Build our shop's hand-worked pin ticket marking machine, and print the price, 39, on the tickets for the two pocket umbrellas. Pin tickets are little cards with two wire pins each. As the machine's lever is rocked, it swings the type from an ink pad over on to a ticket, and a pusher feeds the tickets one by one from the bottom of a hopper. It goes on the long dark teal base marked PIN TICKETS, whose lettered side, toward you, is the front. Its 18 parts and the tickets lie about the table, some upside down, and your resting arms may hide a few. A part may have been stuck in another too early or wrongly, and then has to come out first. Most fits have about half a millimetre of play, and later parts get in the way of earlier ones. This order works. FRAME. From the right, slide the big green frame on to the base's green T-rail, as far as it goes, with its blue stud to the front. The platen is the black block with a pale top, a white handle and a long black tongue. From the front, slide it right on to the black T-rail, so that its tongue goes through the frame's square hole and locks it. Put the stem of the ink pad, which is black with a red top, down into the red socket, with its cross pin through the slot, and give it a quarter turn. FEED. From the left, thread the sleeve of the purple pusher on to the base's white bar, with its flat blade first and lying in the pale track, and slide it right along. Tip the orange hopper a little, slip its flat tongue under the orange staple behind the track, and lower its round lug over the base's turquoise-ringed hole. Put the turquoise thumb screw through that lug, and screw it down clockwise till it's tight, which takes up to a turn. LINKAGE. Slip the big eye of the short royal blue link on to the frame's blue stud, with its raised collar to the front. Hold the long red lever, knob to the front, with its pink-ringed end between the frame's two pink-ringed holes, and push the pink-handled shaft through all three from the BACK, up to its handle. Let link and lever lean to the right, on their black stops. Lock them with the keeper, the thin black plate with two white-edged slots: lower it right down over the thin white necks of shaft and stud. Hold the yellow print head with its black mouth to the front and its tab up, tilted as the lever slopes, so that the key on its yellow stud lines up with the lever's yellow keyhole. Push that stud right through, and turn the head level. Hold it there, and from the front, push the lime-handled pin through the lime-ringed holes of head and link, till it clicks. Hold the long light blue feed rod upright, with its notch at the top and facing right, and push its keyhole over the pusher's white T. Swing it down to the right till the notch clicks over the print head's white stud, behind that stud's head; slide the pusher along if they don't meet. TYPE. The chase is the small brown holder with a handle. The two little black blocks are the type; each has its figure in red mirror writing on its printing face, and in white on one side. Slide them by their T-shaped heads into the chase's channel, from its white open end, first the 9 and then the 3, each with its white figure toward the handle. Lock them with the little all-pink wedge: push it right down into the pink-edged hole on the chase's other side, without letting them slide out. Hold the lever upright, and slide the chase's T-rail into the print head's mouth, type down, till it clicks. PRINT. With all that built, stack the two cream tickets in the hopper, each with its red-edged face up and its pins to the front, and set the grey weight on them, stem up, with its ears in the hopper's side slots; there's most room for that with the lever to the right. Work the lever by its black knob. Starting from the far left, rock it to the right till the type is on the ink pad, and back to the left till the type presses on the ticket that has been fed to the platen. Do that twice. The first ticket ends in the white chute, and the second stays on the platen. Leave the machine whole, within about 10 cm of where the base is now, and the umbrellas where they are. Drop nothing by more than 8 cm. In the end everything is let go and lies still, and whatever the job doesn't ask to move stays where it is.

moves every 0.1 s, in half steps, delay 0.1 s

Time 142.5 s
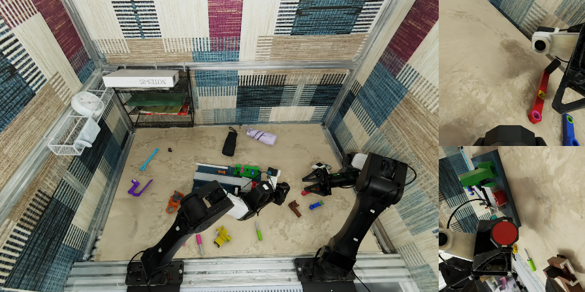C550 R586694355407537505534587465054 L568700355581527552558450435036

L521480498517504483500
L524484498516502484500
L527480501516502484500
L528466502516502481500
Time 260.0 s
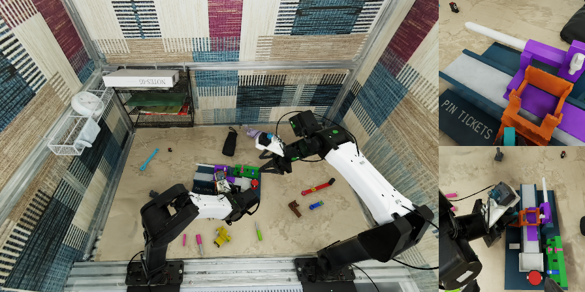C550 R531645349428569510515501599052 L494698356469549582594500535008

L515494506502518499500
L515494506500526497500
L515494506499528496500
L514494504498530494500
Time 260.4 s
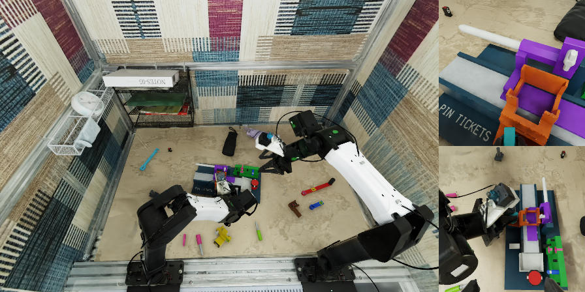C550 R531645349428569510515501599052 L494698356476548585596501527008

L515494506498532494500
L517494504497534497500
L515494503497534497500
L515494503499534498500
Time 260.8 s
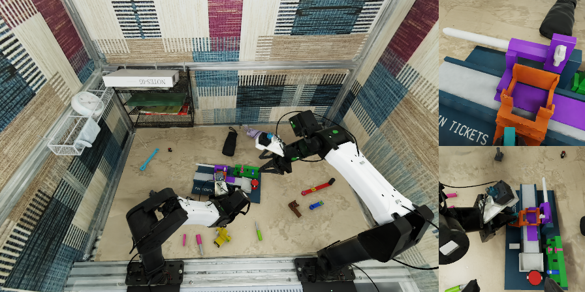C550 R531645349428569510515501599052 L494698356488548587599500514008

L515494503499534498500
L517494501499534498500
L516494500499536498500
L516494500500536497500
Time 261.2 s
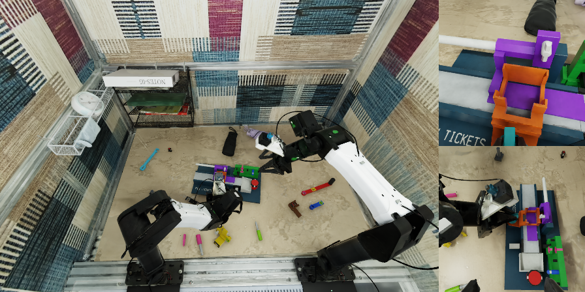C550 R531645349428569510515501599052 L494698356500549587600500500008

L516494500500536497500
L516494500499536498500
L516494500499536498500
L514494498500536500500
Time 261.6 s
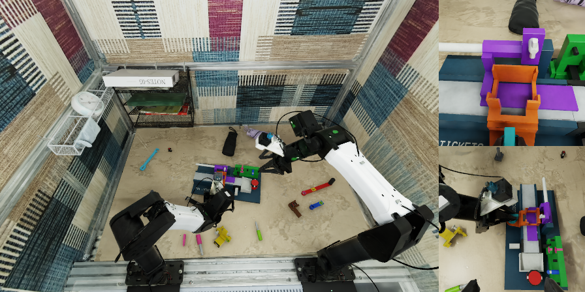C550 R531645349428569510515501599052 L494698356513549586599500485008

L514494498502536499500
L514494498502534499500
L513494497502534499500
L513494497502534499500
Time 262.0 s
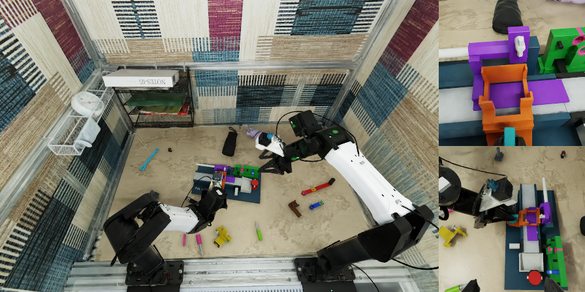C550 R531645349428569510515501599052 L495698356525549583596500471008

L513494497502536499500
L513496494500536500500
L513496494500536500500
L513496494500536500500
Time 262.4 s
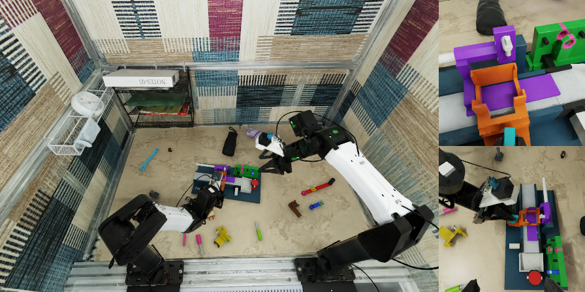C550 R531645349428569510515501599052 L495698356537549579591500457008

L512496492502536499500
L512496492502536499500
L514496491502534499500
L512496490502534499500
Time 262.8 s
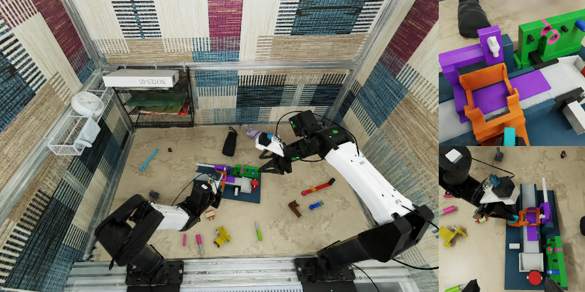C550 R531645349428569510515501599052 L495698356548549572583500445008

L512498490502534499500
L511498491502536499500
L512498490500536500500
L511498488500536500500
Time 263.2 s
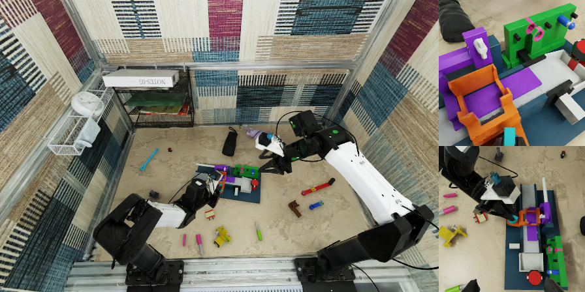C550 R531645349428569510515501599052 L495699356558549565575499433008

L509498489500534500500
L509500489500534500500
L509500489498534501500
L509500489498536501500
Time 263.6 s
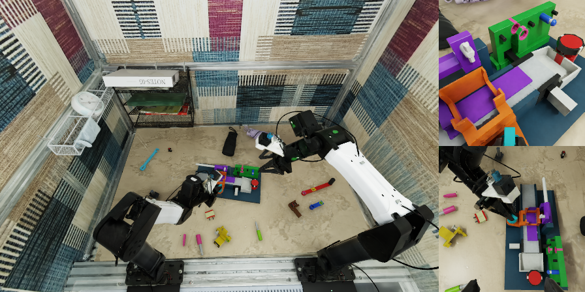C550 R531645349428569510515501599052 L495698356567548556564500424008

L508500488498536501500
L508500488498534501500
L507500486498534501500
L507502486497534500500
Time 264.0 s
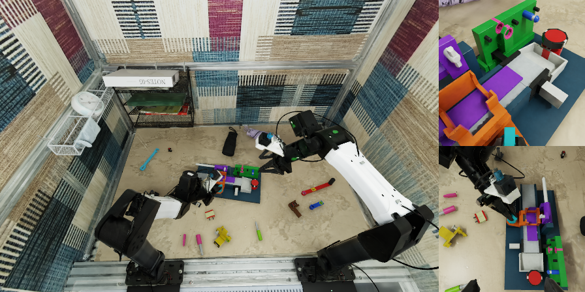C550 R531645349428569510515501599052 L496699356574549546553501415008

L505502488497534500500
L504500486497534500500
L504500486497534500500
L504502486497534500500
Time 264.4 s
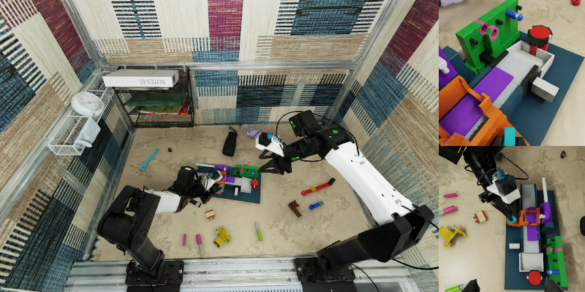C550 R531645349428569510515501599052 L496699355580549535540501408008

L504502486497534500500
L503502485496534498500
L503502485494532500500
L501502483494532500500
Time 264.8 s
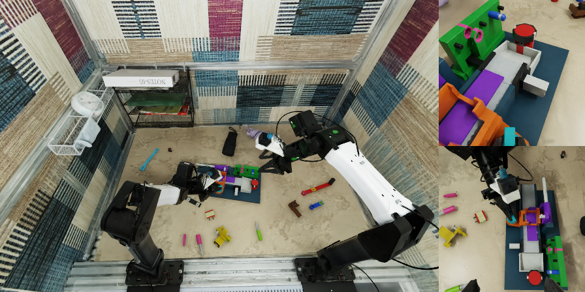C550 R531645349428569510515501599052 L496699355584549523526500403008

L501502483496532501500
L501502483497532500500
L500500482496532498500
L500500482496532498500
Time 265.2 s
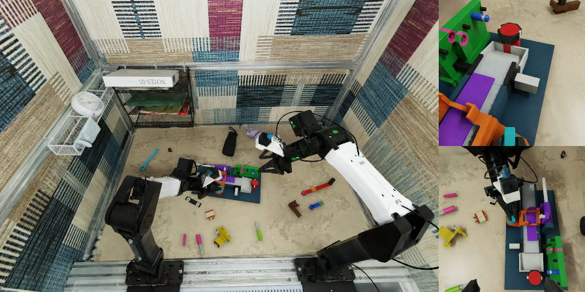C550 R531645349428569510515501599052 L496699355586550511512501401008

L500500482494532500500
L499500480494532500500
L497498481494532500500
L497498481494532500500
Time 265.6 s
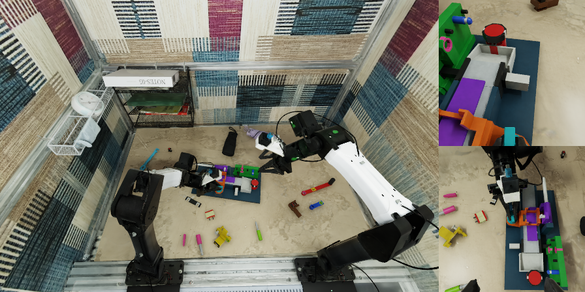C550 R531645349428569510515501599052 L496699355587550498497501400008

L497498481494530500500
L497496481496530498500
L497496481496530498500
L496496483496530498500
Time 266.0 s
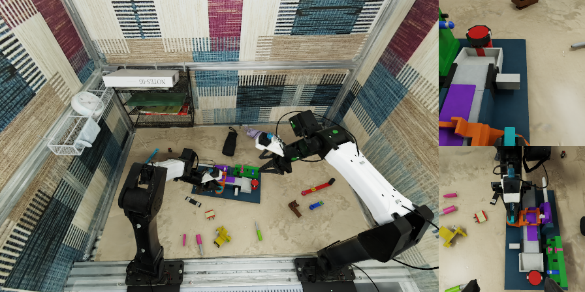C550 R531645349428569510515501599052 L497699355585550486483501401008

L497494484496530498500
L497494484496530498500
L498494486496530498500
L501494489497526497500
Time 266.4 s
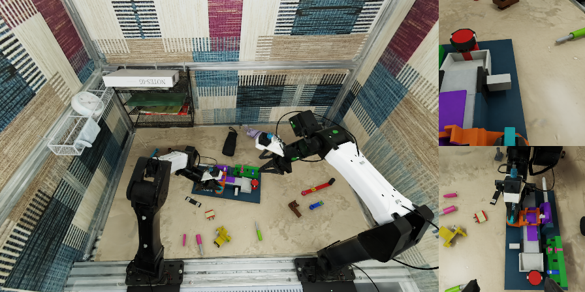C550 R531645349428569510515501599052 L497699354582550473469500405008

L502494493499524498500
L503496495499518498500
L503496497499514498500
L505496496502510499500
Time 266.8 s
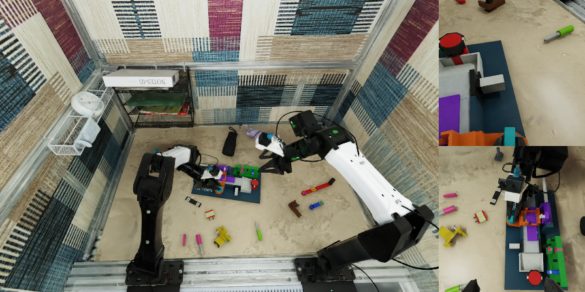C550 R531645349428569510515501599052 L496699354580549466461499408008

L505496496502506499500
L505496496
L503496497
L505496496
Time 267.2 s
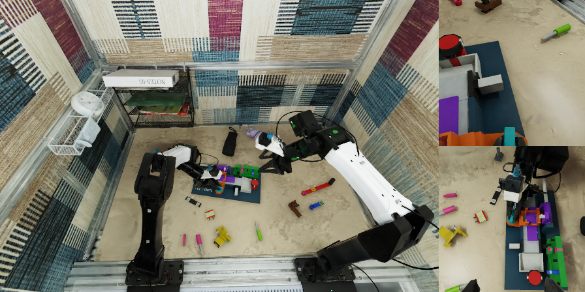C550 R531645349428569510515501599052 L496699354580549465459501409008

L503496497
L502496499
L500496500
L500496500
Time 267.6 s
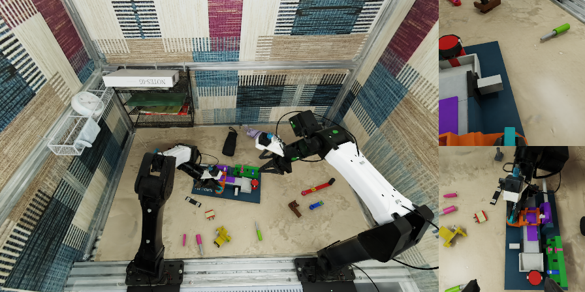C550 R531645349428569510515501599052 L496699354580549464459501409008

L502496499
L502496499
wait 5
L500496500498500501516
L500496500498500501516
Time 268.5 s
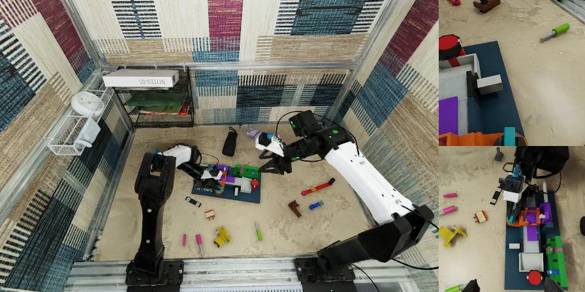C550 R531645349428569510515501599052 L496699354579549464459500409013

L500498500500500500509
hold
hold
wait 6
R518496506500508500500 L499480496497500500500
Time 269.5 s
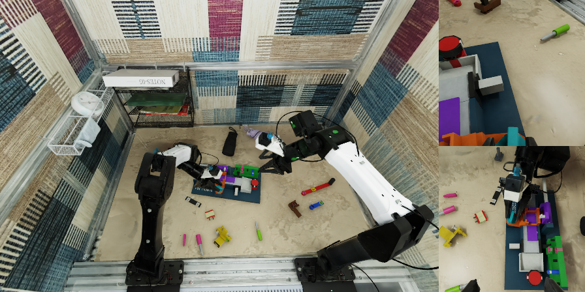C550 R531645349428569510515501599052 L496699354579549464459500409023

R536494512499516498500 L499458496
R562490518499526498500 L500438500
R582484520500534500500 L502420506506500498500
R581482512500532500500 L502408512514498498500
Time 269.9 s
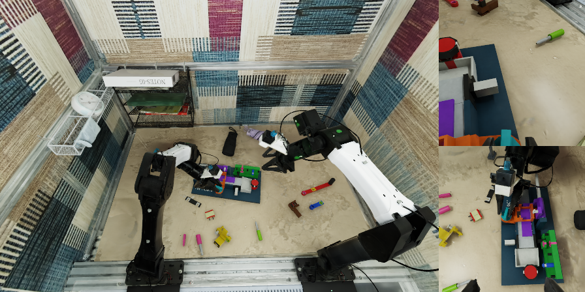C550 R538644352429569517525501597052 L496695354579549462459497409023

R572484505500528500500 L501404510517498499500
R552490500499522498500 L501404507514492507500
R540496498497516500500 L502408506507488515500
R523498496496510498500 L503430497494482524500
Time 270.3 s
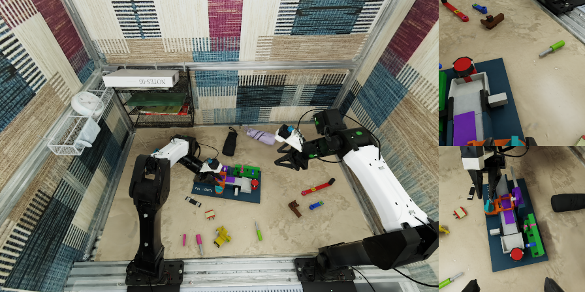C550 R547642354432568526536500593052 L496683355579552468461502408023

R515500496499508498500 L506450495485478529500
R510500494 L506476492476476533500
R509498495 L503492495470472536500
R509496498 L502494499471470537505
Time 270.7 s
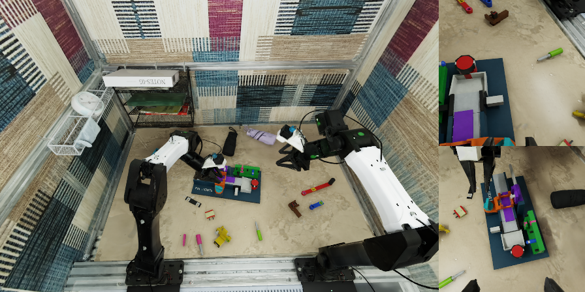C550 R548642353432568526537502593052 L497679353574560469471487405023

R509494498 L501492502473470536505
R507496499 L501490502476468536505
R504498499 L501490502476468536500
L501490502477466535500
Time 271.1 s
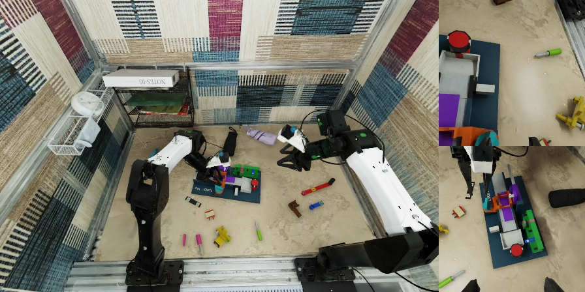C550 R548642353433568528539500592052 L498682352566567468488467406029

L501488504480464535500
L500488506481462537500
L500486506483462535500
L501484507486460536500
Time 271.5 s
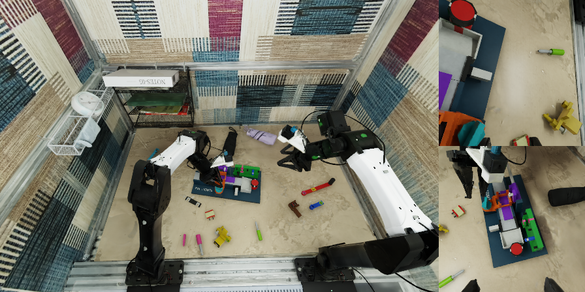C550 R549642353433569528539501592052 L498684351558574467510453412029

L499482508487460534500
L499482508489458533500
L499480511492458533500
L499480511492456533500
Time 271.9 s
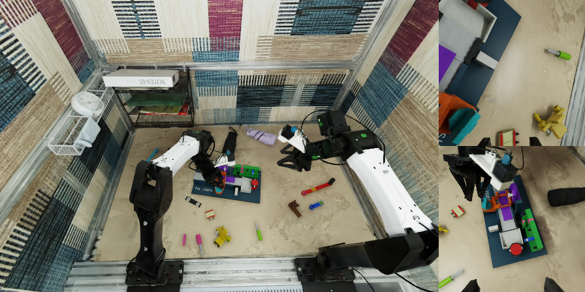C550 R549642353433569528539500592052 L497685350550581469535448422029

L499480511494456534500
L498480513496454532500
L498478513497454531500
L497476515499452530500
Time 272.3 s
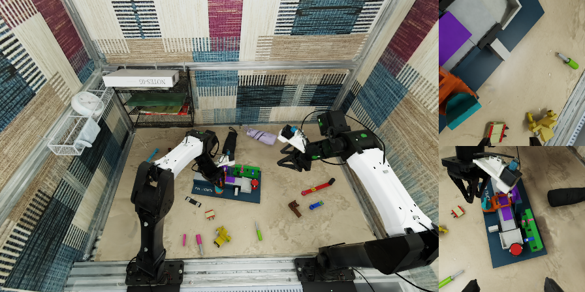C550 R549642353433569528539500592052 L497686349541586471558450435029

L499476517502452530500
L499476517502450530500
L500474518503450529500
L498474520506448529500
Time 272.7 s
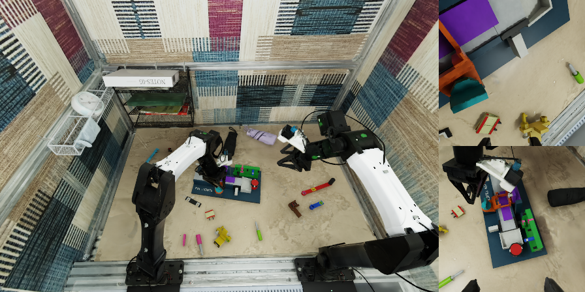C550 R549642353433569528539500592052 L496686349533591474578458453029

L498472520508448528500
L496472519508448528500
L497472521509446526500
L497470521512446524500
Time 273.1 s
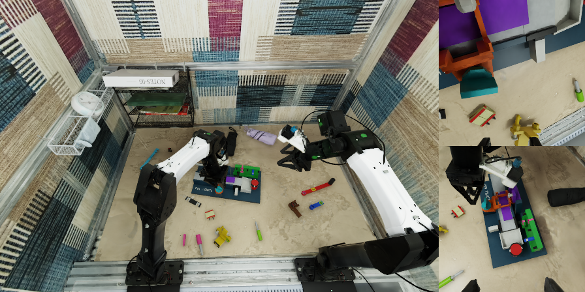C550 R549642353433569528539500592052 L496686349524595479592470473029

L497472521513446525500
L498470523515444524500
L497468524517444523500
L495468525518444521500
